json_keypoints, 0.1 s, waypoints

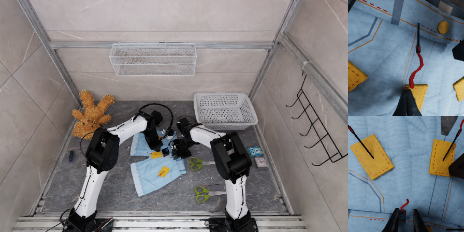R 320 -61 31, -9 45 -89, 91 41 11, 21. L 364 31 26, -14 -23 -96, -87 -43 24, 0. Camera -120 -49 883, 65 -1 -76, -1 -100 1
{"right": {"points": [331.2, -115.0, 137.8, 301.3, -69.7, 28.8, 338.7, -52.9, 33.4]}, "left": {"points": [380.8, 59.1, 141.8, 354.8, 26.8, 28.7, 372.3, 35.4, 24.0]}}

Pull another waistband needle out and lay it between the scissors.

{"right": {"points": [328.5, -111.4, 137.9, 307.5, -62.2, 30.1, 325.5, -53.8, 32.2]}, "left": {"points": [380.8, 56.2, 125.4, 352.2, 25.7, 12.4, 369.6, 34.4, 7.5]}}
